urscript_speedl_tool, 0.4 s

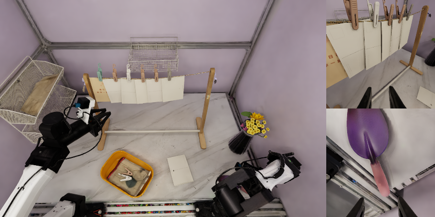R 415 801 202, 1 100 -1, 63 0 78, 47. L -227 530 410, 61 18 77, 78 -1 -62, 23. Camera 888, 0 77 63, 100 -1 0

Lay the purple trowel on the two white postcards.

speedl(in_tool([-0.002, 0.000, 0.001, 0.00, 0.00, 0.01]), a=5) # right
rq_move(123) # right
speedl(in_tool([0.000, 0.000, 0.000, 0.00, 0.00, 0.00]), a=5) # left
rq_move(189) # left
